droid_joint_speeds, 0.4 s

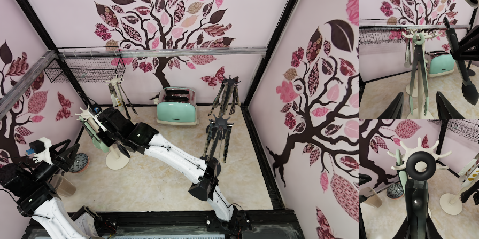R joints 62 121 138 -45 7 4, 281 207 366, 51 73 -45, 82 -57 0, 18. L joints 51 37 40 -7 77 4, 226 327 340, 90 -43 -1, -43 -90 -1, 45. Camera -108 -95 883, 64 0 -77, -2 -100 -2

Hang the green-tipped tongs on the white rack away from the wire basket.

[0.00, 0.03, 0.01, 0.01, 0.00, 0.00, 1.00, 0.00, 0.00, 0.00, 0.00, 0.00, 0.00, 0.51]
